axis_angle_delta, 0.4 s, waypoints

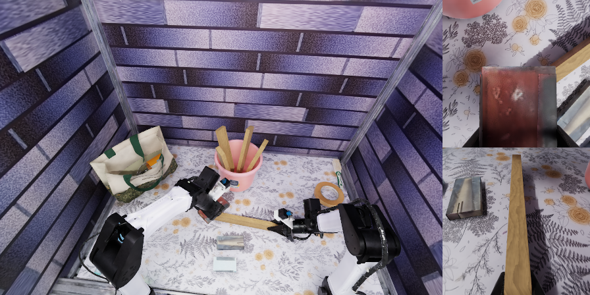R 269 -162 28, 18 89 -41, 98 -20 0, 18. L 308 74 112, 26 -30 -92, -74 -67 1, 62. Camera -115 51 885, 70 -1 -71, -1 -100 1

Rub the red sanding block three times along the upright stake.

right position: -0.4 -0.3 0.9; rotation: -0.44 0.87 -0.20 2.0; gripper: 5.6
left position: -3.4 3.0 -0.8; rotation: 0.02 0.01 1.00 19.9; gripper: 4.3
